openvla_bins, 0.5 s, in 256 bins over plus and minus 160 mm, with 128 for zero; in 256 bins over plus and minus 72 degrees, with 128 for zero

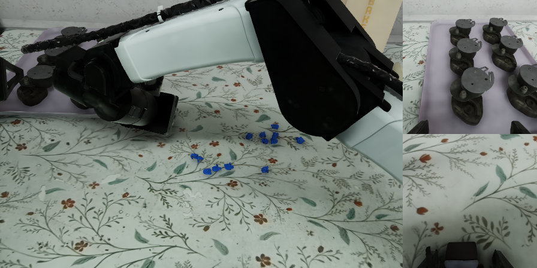R -79 -38 649, 22 4 97, 95 21 -22, 48. L -350 -104 593, 19 -26 95, 98 10 -17, 72. Camera 413, 3 -76 -65

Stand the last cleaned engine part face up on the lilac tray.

126 104 88 128 128 127 133 129 129 128 128 128 128 201
